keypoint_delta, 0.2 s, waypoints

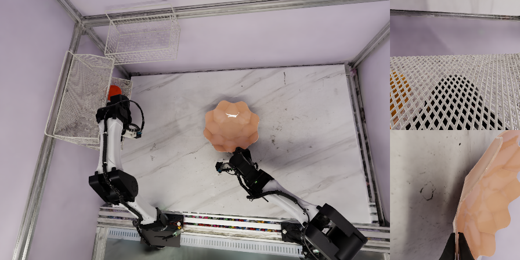R 41 923 173, -19 69 70, -18 -73 66, 4. L -511 797 228, -72 68 -15, 9 -12 -99, 49. Camera 977, -16 95 28, 99 16 0

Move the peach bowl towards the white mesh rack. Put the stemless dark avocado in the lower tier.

R501503500501500499502507493 L498506504501512545510502461
